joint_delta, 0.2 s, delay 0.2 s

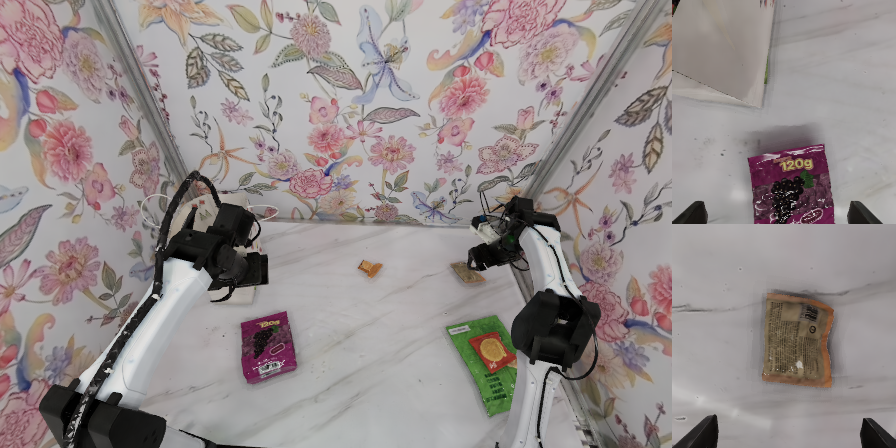R joints -12 136 134 -74 -9 -32, 510 -383 114, 27 11 -96, 36 -93 -1, 80. L joints -13 89 95 -72 -8 -21, 342 252 241, 41 6 -91, 18 -98 2, 80. Camera -44 23 834, 69 3 -72, 5 -100 0

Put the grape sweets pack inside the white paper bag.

R500500500500500500501 L449450361525481399501
